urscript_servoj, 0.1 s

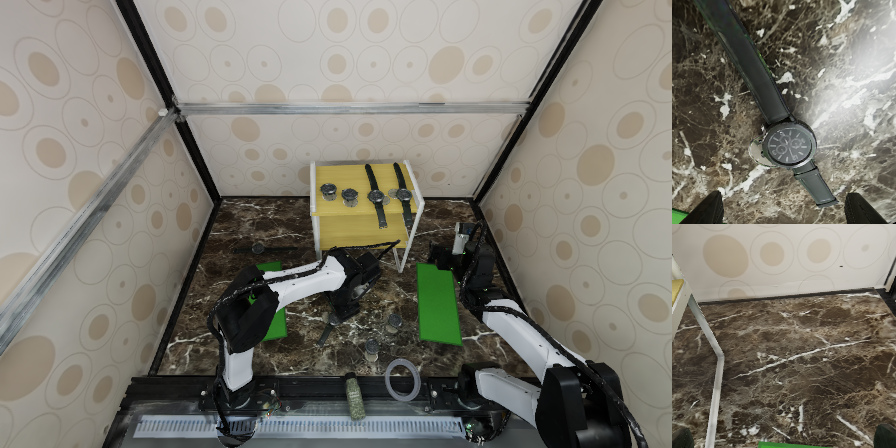R joints 6 63 32 10 7 5, 368 -292 194, 92 -4 -38, -5 -100 -3, 94. L joints -53 107 80 -65 -4 5, 212 42 80, 2 8 -100, -85 -53 -6, 66. Camera -119 53 876, 64 0 -77, 0 -100 1
servoj([0.1075, 1.1041, 0.5518, 0.1817, 0.1272, 0.0815]) # right
rq_move(0) # right
servoj([-0.9335, 1.8687, 1.3993, -1.1401, -0.0770, 0.0869]) # left
rq_move(76) # left

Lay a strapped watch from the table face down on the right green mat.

servoj([-0.9312, 1.8683, 1.3981, -1.1562, -0.0728, 0.0985]) # left
rq_move(77) # left
